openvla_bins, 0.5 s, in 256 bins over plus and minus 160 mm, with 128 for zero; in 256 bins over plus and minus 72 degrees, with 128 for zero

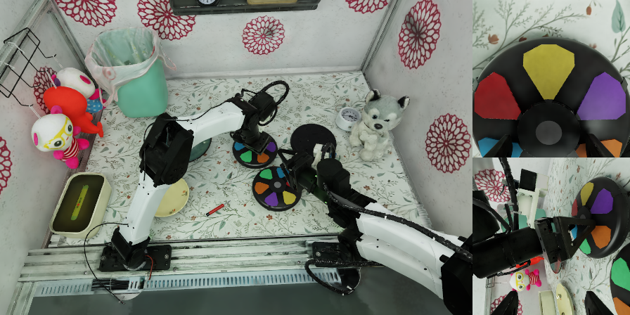R 138 7 812, -58 -49 65, 25 66 71, 55. L 60 -42 961, 16 32 93, 82 48 -31, 63. Camera 832, -2 -55 -84

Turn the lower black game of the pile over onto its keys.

128 128 128 128 128 128 153 128 128 128 128 128 128 84
